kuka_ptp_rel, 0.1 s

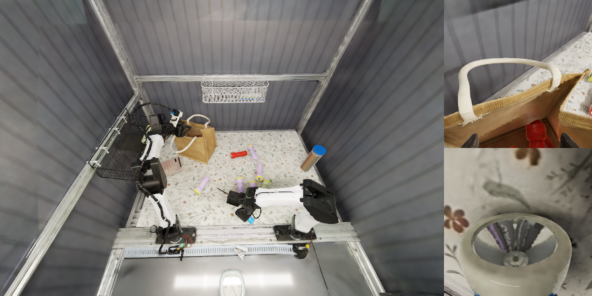R joints 69 94 53 -47 1 24, 91 -53 24, 0 2 -100, 72 -69 -1, 34. L joints 11 114 101 -18 52 24, 548 277 268, 67 -67 -33, -70 -71 2, 61. Camera -133 62 875, 63 0 -77, -2 -100 -1

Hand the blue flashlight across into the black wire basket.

R: PTP_REL {A1 0.10, A2 -1.30, A3 1.32, A4 -3.68, A5 -0.20, A6 0.36}
R: GRIP(17.7)
L: PTP_REL {A1 -0.49, A2 -4.38, A3 -3.34, A4 -3.46, A5 -2.45, A6 -2.57}
L: GRIP(60.8)
